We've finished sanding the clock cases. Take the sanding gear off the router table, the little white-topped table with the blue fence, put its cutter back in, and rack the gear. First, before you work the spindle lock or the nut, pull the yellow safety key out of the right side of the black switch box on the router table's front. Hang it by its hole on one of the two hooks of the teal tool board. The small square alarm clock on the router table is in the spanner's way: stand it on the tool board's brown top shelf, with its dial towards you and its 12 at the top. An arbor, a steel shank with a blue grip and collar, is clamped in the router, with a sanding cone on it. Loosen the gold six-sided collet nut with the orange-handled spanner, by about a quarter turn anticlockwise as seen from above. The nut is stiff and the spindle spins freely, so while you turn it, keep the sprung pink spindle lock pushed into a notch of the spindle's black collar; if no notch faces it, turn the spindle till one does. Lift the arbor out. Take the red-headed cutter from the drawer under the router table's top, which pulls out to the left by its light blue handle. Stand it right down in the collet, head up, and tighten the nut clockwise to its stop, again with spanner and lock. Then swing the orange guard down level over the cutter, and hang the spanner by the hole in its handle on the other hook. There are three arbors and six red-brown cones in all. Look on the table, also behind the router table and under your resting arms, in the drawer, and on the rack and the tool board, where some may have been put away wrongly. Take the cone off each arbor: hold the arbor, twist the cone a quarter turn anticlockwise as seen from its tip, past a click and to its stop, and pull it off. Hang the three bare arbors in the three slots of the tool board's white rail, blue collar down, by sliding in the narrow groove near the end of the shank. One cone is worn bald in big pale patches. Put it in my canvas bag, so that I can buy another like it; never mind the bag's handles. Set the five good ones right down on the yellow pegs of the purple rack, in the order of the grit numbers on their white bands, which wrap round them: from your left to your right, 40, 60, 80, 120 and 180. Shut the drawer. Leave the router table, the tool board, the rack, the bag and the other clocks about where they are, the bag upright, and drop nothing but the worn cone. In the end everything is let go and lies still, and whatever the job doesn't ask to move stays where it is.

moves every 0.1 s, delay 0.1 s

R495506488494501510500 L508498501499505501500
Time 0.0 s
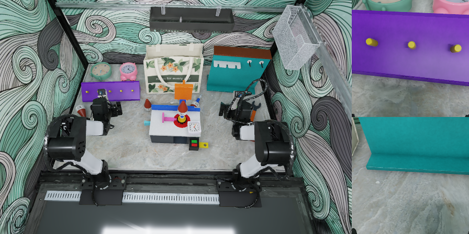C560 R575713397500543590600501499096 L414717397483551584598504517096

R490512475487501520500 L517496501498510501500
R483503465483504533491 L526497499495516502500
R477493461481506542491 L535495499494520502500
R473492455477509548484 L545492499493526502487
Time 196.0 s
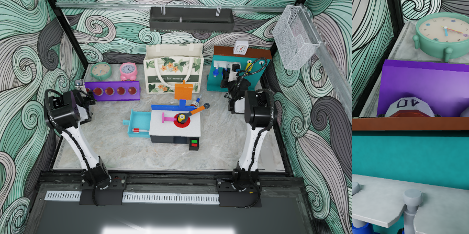C560 R569695440478498597597502522015 L378721421481537591598507518044

L505502496485508484490
L504501497489506488490
L504500497492504491490
L505509495493502493490
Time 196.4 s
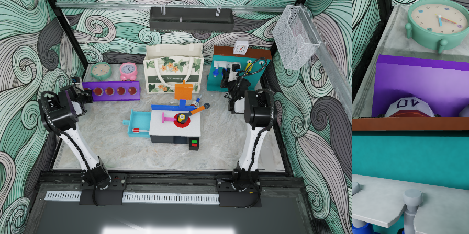C560 R569695440478498597597502522015 L377722422492549587599495512044

L506518493493501494490
L507524493492500494490
L508529492491500494490
L509533490490500494490
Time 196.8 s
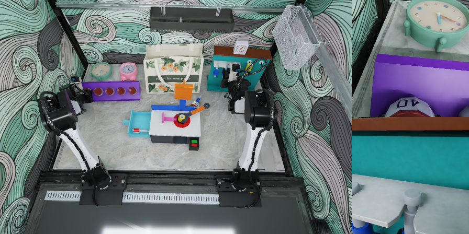C560 R569695440478498597597502522015 L377723422494551586599493511044

L509531489490500494490
L506523493493500498490
L504515497495500501490
L504515497495500501490
L503514496495499500490
L504514495495499500490
L504513495495499500490
L500500500500500500490
hold
hold
hold
L502501501
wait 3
R500500499500500499522 L499500500500500500514
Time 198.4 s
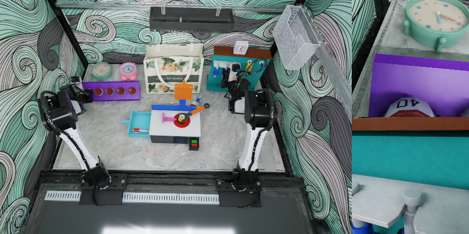C560 R569695440478498597597502522015 L377724423495550586599493510044

R500501499500500499522 L499500500500500500514
R500501499500500500518 L500501500500500500513
R500503499
R500504499
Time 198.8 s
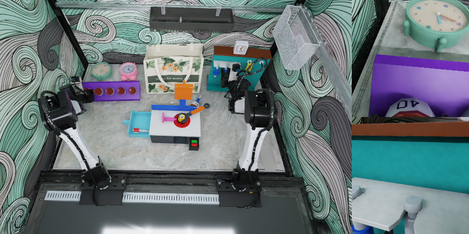C560 R569694440478497597597501522035 L377724423495550586599493510056

R500504500
R506504485499501500500 L500487489
R512505469500502500500 L500475479500501499500
R513503463 L503467465499501498500
